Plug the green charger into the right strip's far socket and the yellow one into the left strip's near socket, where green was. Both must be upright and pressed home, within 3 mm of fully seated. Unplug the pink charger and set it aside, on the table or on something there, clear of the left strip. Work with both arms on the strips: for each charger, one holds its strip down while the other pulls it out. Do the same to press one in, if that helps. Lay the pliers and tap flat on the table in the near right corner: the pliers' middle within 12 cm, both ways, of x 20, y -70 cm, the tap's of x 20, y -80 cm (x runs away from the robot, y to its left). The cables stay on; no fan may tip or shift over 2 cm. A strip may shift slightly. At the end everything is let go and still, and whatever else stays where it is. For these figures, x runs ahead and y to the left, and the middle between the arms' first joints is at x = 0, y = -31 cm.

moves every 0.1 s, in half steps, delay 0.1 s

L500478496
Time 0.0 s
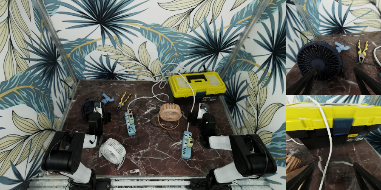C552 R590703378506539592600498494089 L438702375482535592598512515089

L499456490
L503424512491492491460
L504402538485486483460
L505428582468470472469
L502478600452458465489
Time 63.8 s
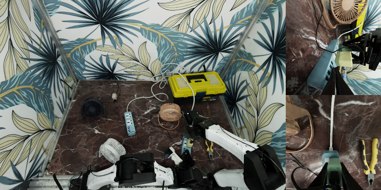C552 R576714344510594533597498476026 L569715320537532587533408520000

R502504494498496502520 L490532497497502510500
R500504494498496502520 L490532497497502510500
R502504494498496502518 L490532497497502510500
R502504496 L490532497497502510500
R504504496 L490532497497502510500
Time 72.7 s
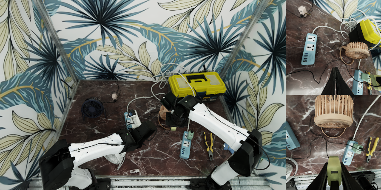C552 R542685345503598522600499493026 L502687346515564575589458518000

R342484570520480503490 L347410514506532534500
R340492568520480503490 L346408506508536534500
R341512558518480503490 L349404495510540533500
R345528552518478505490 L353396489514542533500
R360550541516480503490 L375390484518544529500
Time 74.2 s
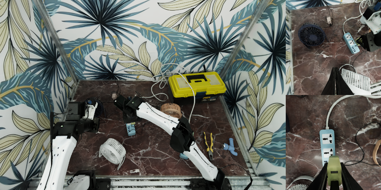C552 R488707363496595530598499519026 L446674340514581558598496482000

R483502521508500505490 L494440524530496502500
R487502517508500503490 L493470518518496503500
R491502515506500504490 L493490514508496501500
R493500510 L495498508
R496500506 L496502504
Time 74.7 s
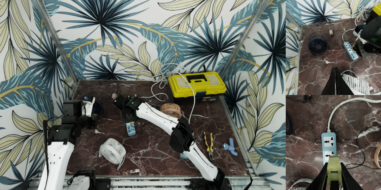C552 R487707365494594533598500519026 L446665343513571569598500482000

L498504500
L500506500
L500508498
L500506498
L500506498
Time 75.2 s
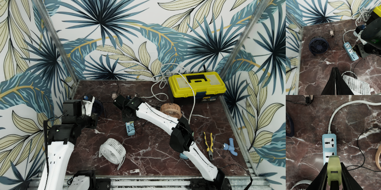C552 R486707366493594534598500519026 L445665344512570570599500483000

R502500496 L500506498
R502500496 L500506498
R502500496 L502506498
R502500496 L502506498
R502500496 L500506498
R502500494 L502504498
R502500496
R502500496
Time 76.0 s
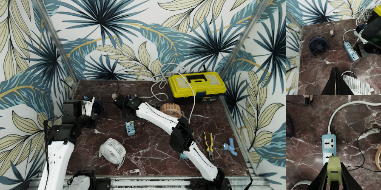C552 R486707366493594534598500519026 L445665344512571570599500484000

R502500496
R502500496
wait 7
R496506496
R492510497
R492518497498498498490
R490524497
R490528497
R492532497498498496490
R492532497
R492530497
R492530497
R494530494496498496490
R496526494496498494490
R497526492496498494490
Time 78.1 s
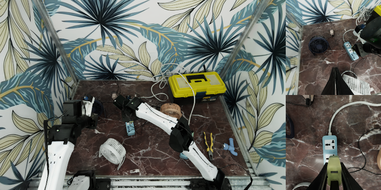C552 R485708367492593535598501519026 L445665344512571569599500484000

R501528490496498492490
R503522490496498494490
R498504498
R498506502
R496508502
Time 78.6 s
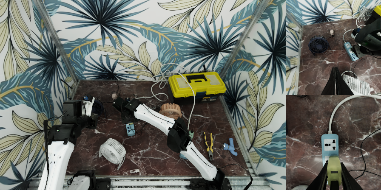C552 R485713366495594532598499519026 L445665344512571569599500484000

R496510504
R494512504
R494512506
R494512506
R496512504
R496512504
R496512504
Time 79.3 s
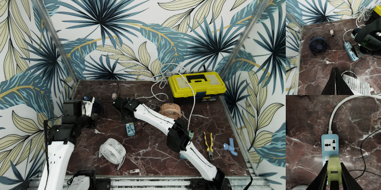C552 R485713366495595532598499520026 L445665344512571569599500484000

R496512504
R496512504
R496512504
R498510504
R498510504
R498510504
R498510504
R498510504
R498510504
R502516500498502500490
R508522496496502502490
R510530493494502500490
R500500500500500500490
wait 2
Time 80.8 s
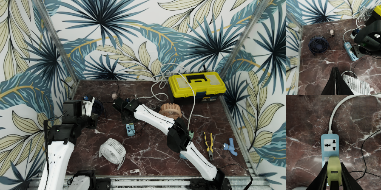C552 R485714366495594532598498520026 L445665344512571569599500484000

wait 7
R502500500
R504500502502500498490
hold
hold
R502500500502500498538
R502500500502500498538
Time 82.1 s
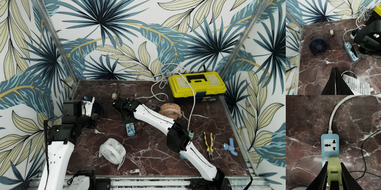C552 R485714366495595532598498520029 L445665344512571569599500484000

R502500500502500498531
R500480504
R500474506506500504500
R500474504506500504500
R498474504506500504500
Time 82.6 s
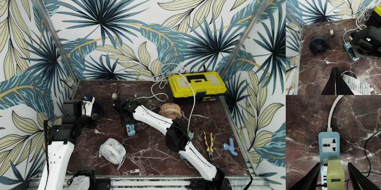C552 R485718365497595530598497520063 L445665344512571569599500484000

R502456494
R503438482
R504418468
R504398462504502506500
R509386447504502506500
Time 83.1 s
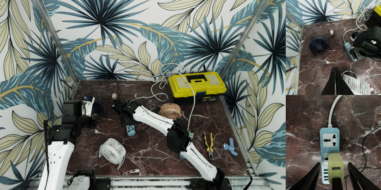C552 R486714361498595530597495522063 L445665344512571569599500484000

R514384435504504506500
R517382425504504506500
R519384421504506506500
R518400435504508506500
R519418449504508504500
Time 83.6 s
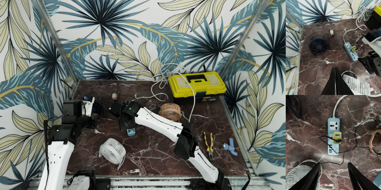C552 R487696347496595531597496524063 L445665344512571569599500484000

R518446473504510502500
R514462493504508504500
R508464505506508506500
R503464508506506508500
R503464510507506510500
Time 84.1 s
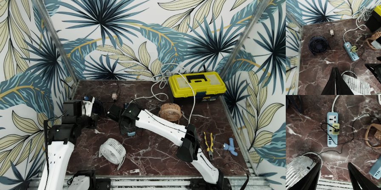C552 R489692341499595530597494523063 L445665344512571569599500484000

R499464510507506510500
R499466510507506510500
R499474508504504508500
R500486506
R498496504
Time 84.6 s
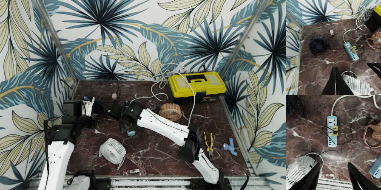C552 R489687341496595532598497521063 L445665344512571569599500484000

R498502504
R498504502
R500508500
R500508500
R500508500
R500508500
R500508500
R500510500
R500510500
R500508498
R500508498
R500508500
R500508500
R500508500
R498508498
R500508500
R500508500
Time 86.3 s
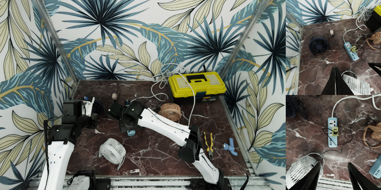C552 R489686342495594533598498521063 L445665344512571569599500484000

R500506500
R500504498
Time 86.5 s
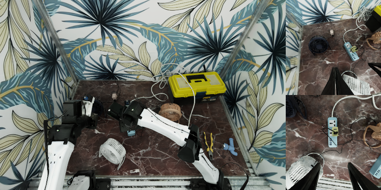C552 R489686342495594533598498521063 L445665344512571569599500484000

done
